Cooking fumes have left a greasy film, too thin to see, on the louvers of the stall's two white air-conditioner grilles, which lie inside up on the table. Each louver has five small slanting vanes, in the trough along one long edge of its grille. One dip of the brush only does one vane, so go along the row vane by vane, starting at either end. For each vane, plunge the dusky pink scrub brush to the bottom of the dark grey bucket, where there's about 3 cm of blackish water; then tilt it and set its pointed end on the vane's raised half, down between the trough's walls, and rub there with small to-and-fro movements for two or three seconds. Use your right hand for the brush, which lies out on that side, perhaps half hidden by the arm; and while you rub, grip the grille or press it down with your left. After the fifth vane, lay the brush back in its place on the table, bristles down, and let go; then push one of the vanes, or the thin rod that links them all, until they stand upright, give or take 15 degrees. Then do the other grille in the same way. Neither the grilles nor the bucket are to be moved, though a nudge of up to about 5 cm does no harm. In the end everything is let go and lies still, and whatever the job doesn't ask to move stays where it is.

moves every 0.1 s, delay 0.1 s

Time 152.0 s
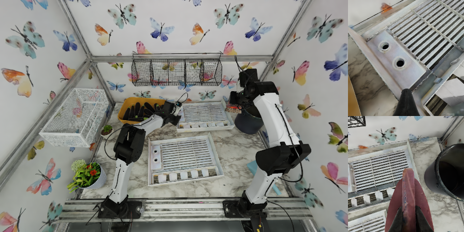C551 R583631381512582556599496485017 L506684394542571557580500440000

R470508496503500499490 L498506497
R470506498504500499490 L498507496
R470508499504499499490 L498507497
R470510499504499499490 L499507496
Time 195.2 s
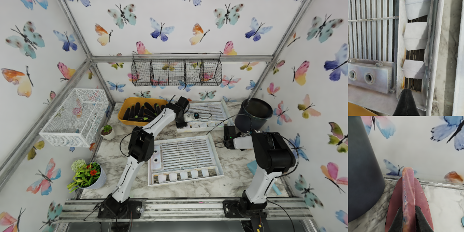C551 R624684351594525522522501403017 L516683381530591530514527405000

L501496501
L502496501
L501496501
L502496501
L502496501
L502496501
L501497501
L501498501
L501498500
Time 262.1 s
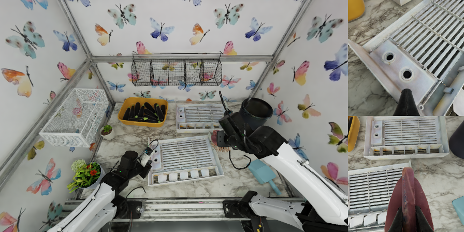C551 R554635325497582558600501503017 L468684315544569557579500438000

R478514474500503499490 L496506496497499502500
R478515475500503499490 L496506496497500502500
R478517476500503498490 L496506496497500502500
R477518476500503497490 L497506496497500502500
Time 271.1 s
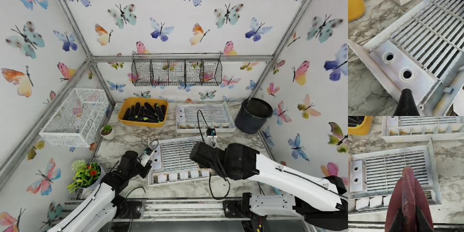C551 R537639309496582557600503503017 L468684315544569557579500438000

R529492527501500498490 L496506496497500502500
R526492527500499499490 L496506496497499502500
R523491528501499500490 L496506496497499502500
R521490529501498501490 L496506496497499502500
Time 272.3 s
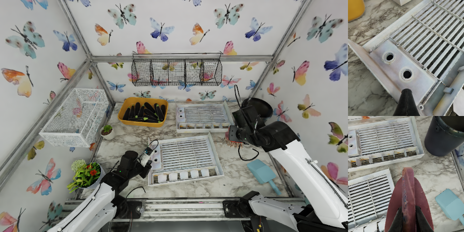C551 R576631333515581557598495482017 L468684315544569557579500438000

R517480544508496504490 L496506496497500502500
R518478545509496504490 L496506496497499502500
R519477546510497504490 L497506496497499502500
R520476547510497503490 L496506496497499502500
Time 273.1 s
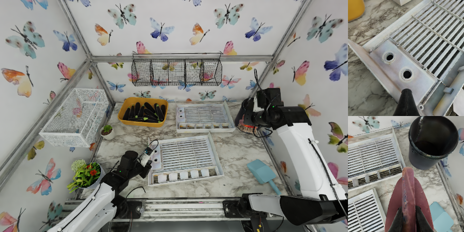C551 R596626350521579557596495472017 L468684315544569557579500438000

R525479550511496502490 L496506496497499502500
R526480550512496502490 L496506496497499502500
R527481550512496502490 L496506496497499502500
R528482551512496502490 L496506496497500502500
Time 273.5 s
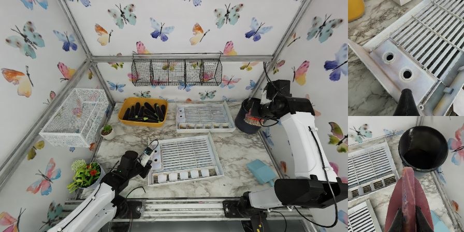C551 R607625360523579557595495468017 L468684315544569557579500438000

R529483552512495502490 L496506496497500502500
R529484552512495501490 L497506496497500502500
R529488551512495501490 L496506496497499502500
R529490551511495501490 L496506496497499502500
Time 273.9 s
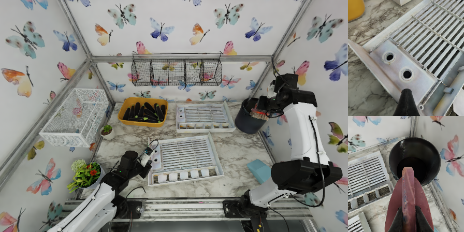C551 R617624368525578557594496465017 L468684315544569557579500438000

R530492550511495501490 L496506496497499502500
R526501549508495502490 L496506496497500502500
R522511544505495503490 L496506496497500502500
R518519542502495504490 L496506496497499502500
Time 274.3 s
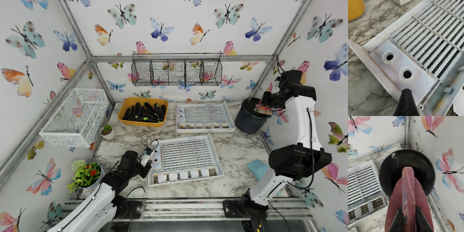C551 R628628380526578557593496463017 L468684315544569557579500438000

R511516534502495504490 L496506496497499502500
R507521529501495504490 L496506496497499502500
R504525525500494505490 L496506496497500502500
R504530526499494506490 L496506496497500502500
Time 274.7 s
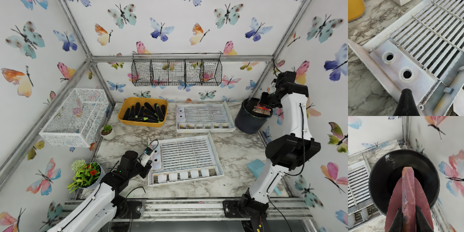C551 R631637385524583551593495463017 L468684315544569557579500438000

R504526526500495505490 L496506496497499502500
R503530524500495505490 L496506496497499502500
R502532523500495506490 L496506496497499502500
R502537522498496506490 L496506496497500502500
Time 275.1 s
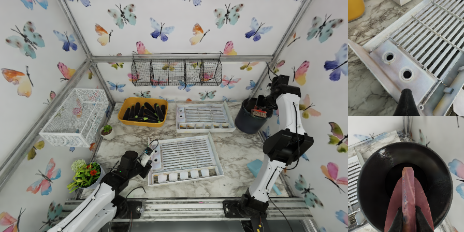C551 R632646388522586546593496464017 L468684315544569557579500438000

R502538520497496506490 L496506496497500502500
R501545517495496507490 L496506496497499502500
R499544513495496507490 L496506496497499502500
R500535516498496506490 L496506496497499502500
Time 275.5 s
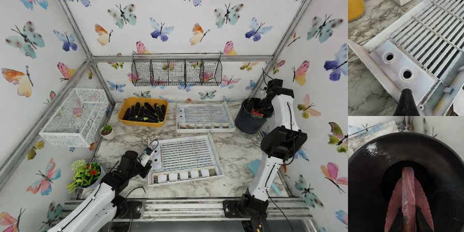C551 R633659391519590538593495464017 L468684315544569557579500438000

R500527517501496506490 L496506496497499502500
R500523517502496505490 L496506496497500502500
R500517517503496505490 L496506496497500502500
R501512517504497504490 L496506496497499502500
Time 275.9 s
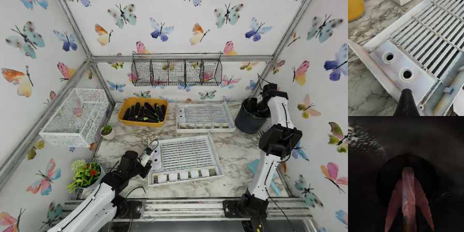C551 R633667392517593533593495465017 L468684315544569557579500438000

R501511517505497504490 L497506496497499502500
R500509515505497504490 L497506496497499502500
R500508515505497504490 L496506496497500502500
R500508514505497504490 L496506496497500502500
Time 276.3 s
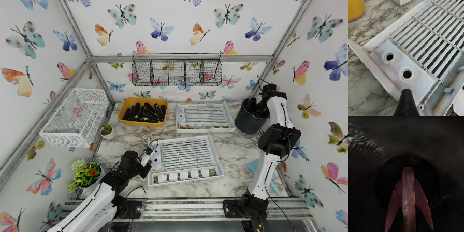C551 R634668392517593533593495465017 L468684315544569557579500438000

R499502513505496504490 L496506496497500502500
R499496512506496504490 L496506496497499502500
R499496512506496504490 L497506496497499502500
R499496512506497504490 L496506496497499502500
R499496512506497503490 L496506496497500502500
R499496512506497503490 L496506496497500502500
R499496512506497504490 L496506496497499502500
R499496513506497504490 L497506496497499502500
R499497512506497503490 L497506496497499502500
R499500509504497502490 L496506496497500502500
R498505506502498502490 L496506496497500502500
R499505503 L496506496497500502500
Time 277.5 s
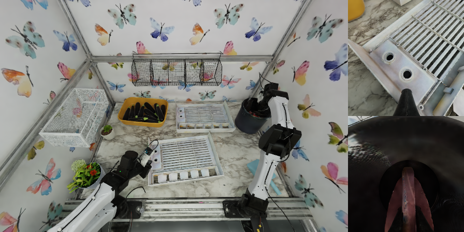C551 R633666395515591539594499466017 L468684315544569557579500438000

R500506502 L496506496497499502500
R500505500 L496506496497499502500
R501504499 L496506496497499502500
R500502499 L496506496497500502500
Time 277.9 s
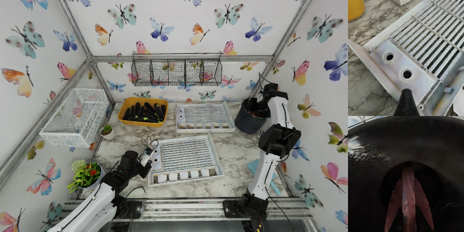C551 R633667396514591539594500467017 L468684315544569557579500438000

L496506496497500502500
L496506496497499502500
L497506496497499502500
R500492498501500499490 L496506496497499502500
R499484496502500499490 L496506496497500502500
R498464493506500498490 L496506496497500502500
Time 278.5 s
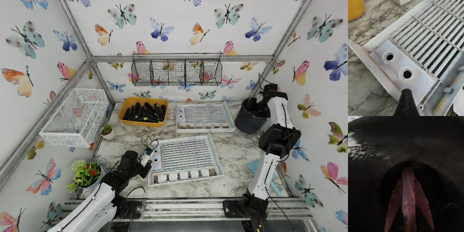C551 R633668395513591538594500467017 L468684315544569557579500438000

R497443490510500496490 L497506496497500502500
R495420486514500494490 L496506496497499502500
R497424489514500494490 L496506496497499502500
R496417487516500494490 L496506496497499502500
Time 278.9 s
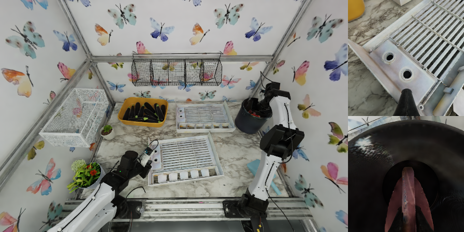C551 R633659393515589542594500467017 L468684315544569557579500438000

R493420483516500494490 L496506496497499502500
R491417480518500493490 L496506496497500502500
R484421475517499493490 L496506496497500502500
R479425474517499493490 L496506496497499502500
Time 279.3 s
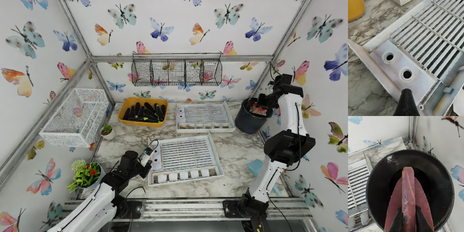C551 R631638387519582554594500467017 L468684315544569557579500438000

R474439475515499494490 L496506496497499502500
R468453477512498495490 L496506496497499502500
R464466477509498497490 L496506496497499502500
R464473477508499498490 L496506496497499502500
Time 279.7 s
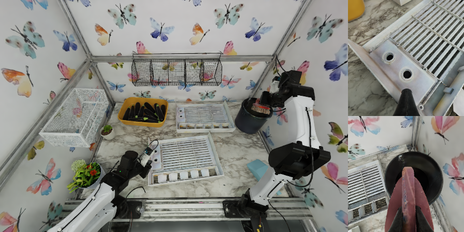C551 R621627378519577561596499471017 L468684315544569557579500438000

R465475476507500498490 L496506496497500502500
R465476475507501498490 L496506496497500502500
R465476475508501498490 L497506496497500502500
R465479473507501499490 L497506496497499502500
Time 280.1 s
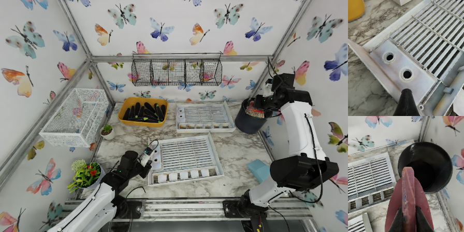C551 R609625370517577561597499475017 L468684315544569557579500438000

R466483473506501500490 L496506496497499502500
R467485474506501500490 L496506496497499502500
R468488472505501500490 L496506496497500502500
R468492472504501500490 L496506496497500502500
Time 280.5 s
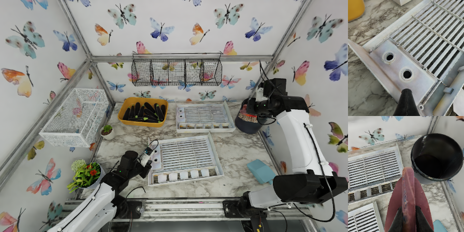C551 R596625362514577562598499479017 L468684315544569557579500438000

R468493472503501500490 L496506496497499502500
R469496472503501500490 L497506496497499502500
R470498471502501500490 L496506496497499502500
R471499471502501500490 L496506496497500502500
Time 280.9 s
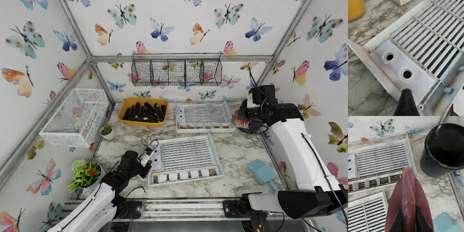C551 R584627353510578562599500485017 L468684315544569557579500438000

R472499471502501500490 L496506496497500502500
R472500472502501500490 L496506496497499502500
R472501471502502500490 L497506496497499502500
R473501472502502500490 L496506496497499502500
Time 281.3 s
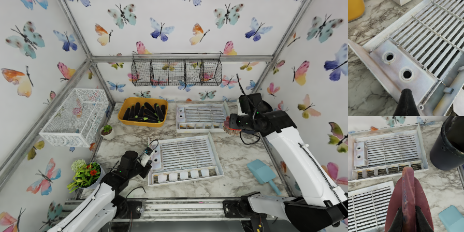C551 R571630344506579560600500491017 L468684315544569557579500438000

R474502472502503500490 L496506496497500502500
R476502472502503500490 L496506496497500502500
R476502473502503500490 L496506496497499502500
R477502473502503500490 L496506496497499502500
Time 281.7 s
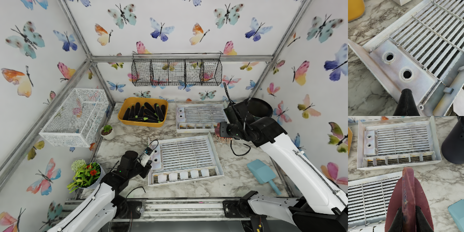C551 R559634335501581559600500497017 L468684315544569557579500438000

R477502473502503500490 L496506496497499502500
R478503473502504500490 L496506496497500502500
R478504474502504499490 L496506496497500502500
R478505475502504499490 L497506496497499502500
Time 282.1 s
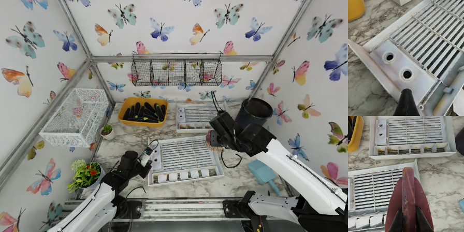C551 R548636327497582557600502502017 L468684315544569557579500438000

R478507477501504498490 L497506496497499502500
R478509478501504498490 L496506496497499502500
R477509478501503497490 L496506496497500502500
R477507478502503498490 L496506496497500502500
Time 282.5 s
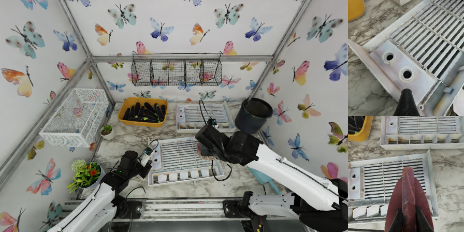C551 R536640317494584554600503507017 L468684315544569557579500438000

R477506479502503498490 L497506496497500502500
R476504480503503499490 L496506496497499502500
R475502481503503499490 L496506496497499502500
R474500481504502500490 L496506496497499502500
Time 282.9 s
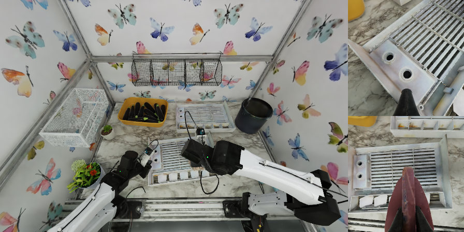C551 R525646307492586551599502511017 L468684315544569557579500438000

R473499481504502500490 L496506496497499502500
R474499482504501500490 L496506496497500502500
R473499482504501500490 L496506496497500502500
R473500482504501500490 L496506496497499502500
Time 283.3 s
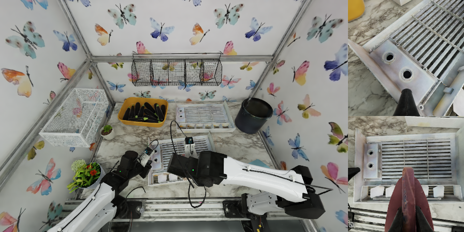C551 R515649300490587549599503514017 L468684315544569557579500438000

R473500482504501500490 L497506496497499502500
R484497490505502500490 L497506496497499502500
R487497492505502500490 L496506496497500502500
R489497493505501500490 L496506496497500502500
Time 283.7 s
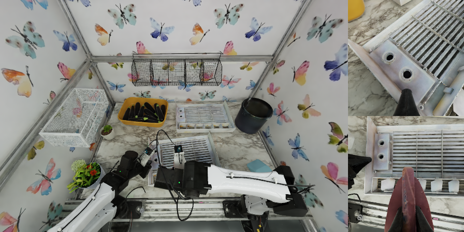C551 R505652293488587547598504517017 L468684315544569557579500438000

R486497492504501499490 L496506496497500502500
R490497495505501499490 L496506496497499502500
R495499499505502499490 L497506496497499502500
R500501501505502499490 L496506496497499502500
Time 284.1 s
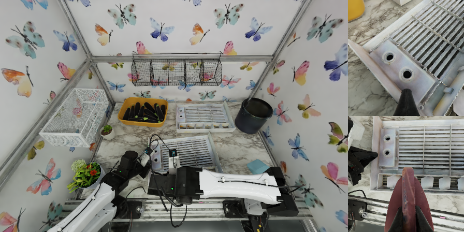C551 R500654289487588546598505518017 L468684315544569557579500438000

R502502502505502499490 L496506496497500502500
R502505501505501498490 L496506496497500502500
R504508501505501497490 L497506496497500502500
R504508501505501497490 L497506496497499502500
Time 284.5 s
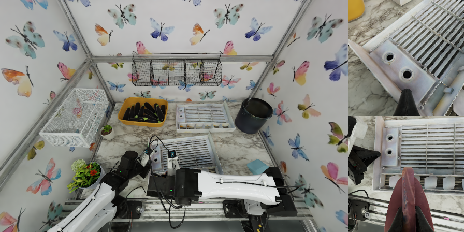C551 R498656288485587546598507519017 L468684315544569557579500438000

R503507502505502497490 L496506496497499502500
R503506502505502497490 L496506496497499502500
R504503503505502497490 L496506496497500502500
R506501503505502497490 L496506496497500502500
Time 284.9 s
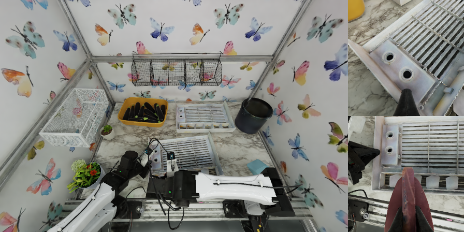C551 R497658288485587546598507519017 L468684315544569557579500438000

R507499503505502497490 L496506496497499502500
R508499503505501497490 L496506496497499502500
R508499503505501497490 L496506496497499502500
R508498504505501496490 L496506496497500502500
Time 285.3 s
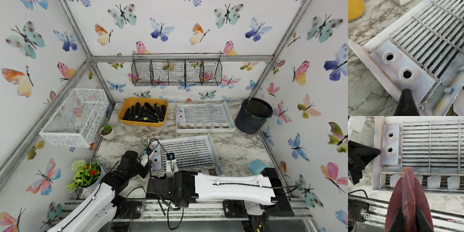C551 R497659288485587546598507519017 L468684315544569557579500438000

R507496504505502497490 L496506496497500502500
R507496504504502498490 L496506496497499502500
R505497504503501498490 L497506496497499502500
R502497502 L496506496497499502500
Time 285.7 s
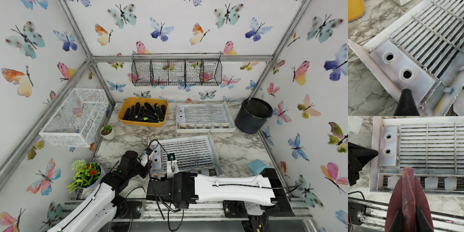C551 R498658288487586550598504518017 L468684315544569557579500438000

R501498501 L496506496497500502500
L496506496497500502500
R498498500 L496506496497499502500
R498498500 L496506496497499502500
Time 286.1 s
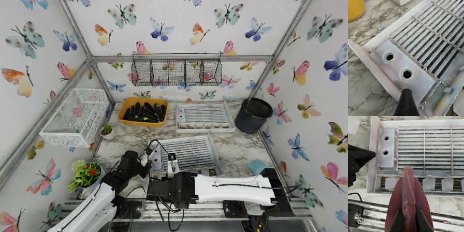C551 R499658289488586550598503517017 L468684315544569557579500438000

R498498500 L496506496497499502500
R498499500 L496506496497499502500
L496506496497499502500
L496506496497500502500
L496506496497500502500
R500504499 L497506496497500502500
R500508499 L496506496497499502500
R501511499 L496506496497499502500
R502514499499500500490 L496506496497499502500
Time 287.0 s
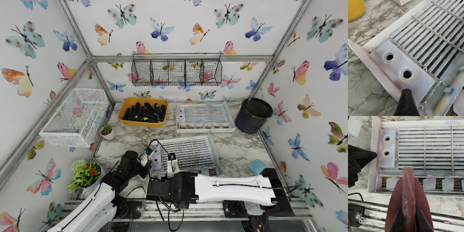C551 R499658289488585551598504517017 L468684315544569557579500438000

R503515499 L496506496497499502500
R503513499 L496506496497500502500
R502509499 L496506496497500502500
R502506499 L497506496497499502500
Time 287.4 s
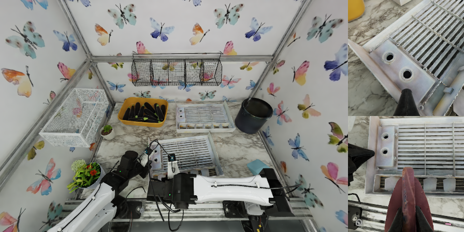C551 R499661289488586551598503517017 L468684315544569557579500438000

R496505504 L497506496497499502500
R491504508 L496506496497499502500
R497506502 L496506496497500502500
R503506495 L496506496497500502500
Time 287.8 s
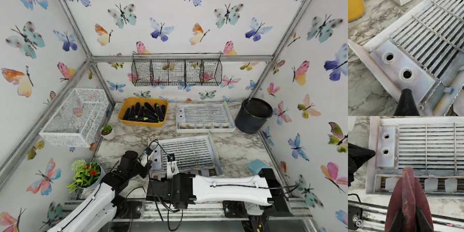C551 R498661289489586551598503518017 L468684315544569557579500438000

R509508489 L496506496497499502500
R514509486 L497506496497499502500
R509507492 L496506496497499502500
R501505500496500500490 L496506496497500502500
